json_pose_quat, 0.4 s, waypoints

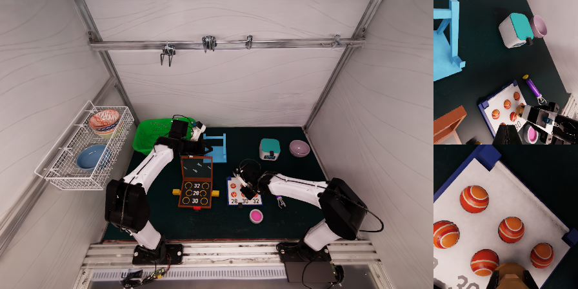R 270 -99 64, 41 7 -91, 63 -74 23, 22. L 380 86 242, 32 -75 -57, -43 -66 62, 0. Camera -129 57 874, 65 0 -76, -1 -100 -1
{"right": {"position": [0.270, -0.099, 0.064], "rotation": [0.044, 0.910, 0.357, 0.206], "gripper": 0.022}, "left": {"position": [0.380, 0.086, 0.242], "rotation": [0.393, 0.876, -0.134, 0.244], "gripper": 0.000}}

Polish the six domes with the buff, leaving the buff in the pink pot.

{"right": {"position": [0.266, -0.099, 0.090], "rotation": [0.023, 0.902, 0.376, 0.212], "gripper": 0.000}}
